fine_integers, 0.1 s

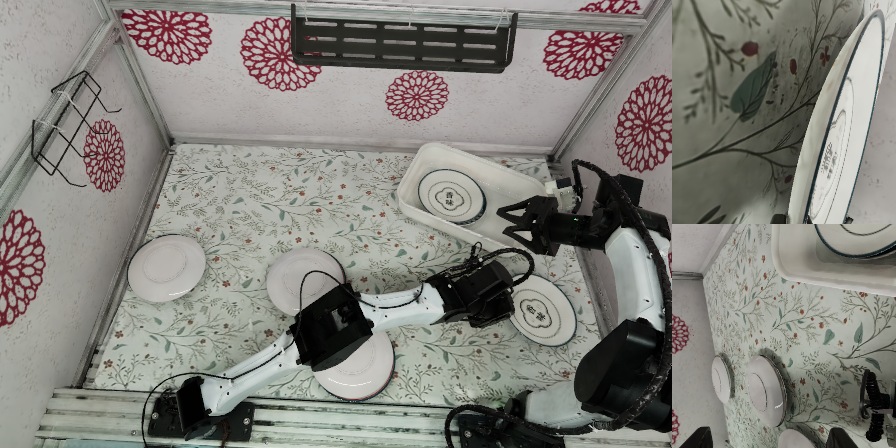R 356 -285 230, 49 68 -55, -19 -53 -83, 51. L 251 -335 32, 14 -78 -61, 11 -60 79, 5. Camera -117 49 900, 56 1 -83, 5 -100 2
35607,-28527,22953,-21250,5092,-4445,5085,25067,-33527,3218,22186,2049,964,464

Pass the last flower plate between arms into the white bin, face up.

35588,-28520,22941,-21250,5092,-4445,5194,24762,-32780,6884,22217,1965,917,0
